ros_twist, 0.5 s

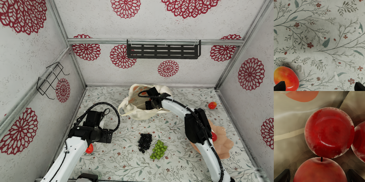R 518 -16 29, 48 8 -87, 16 -99 0, 80. L 235 287 128, 43 -1 -90, -7 -100 -2, 93. Camera -96 73 818, 70 3 -71, 4 -100 -1

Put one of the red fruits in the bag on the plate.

right_twist: {linear: {x: -0.001, y: 0.000, z: -0.002}, angular: {x: 0.00, y: 0.00, z: 0.00}}
right_gripper: {position: 0.080}
left_twist: {linear: {x: 0.000, y: -0.001, z: -0.002}, angular: {x: 0.01, y: 0.00, z: 0.00}}
left_gripper: {position: 0.093}
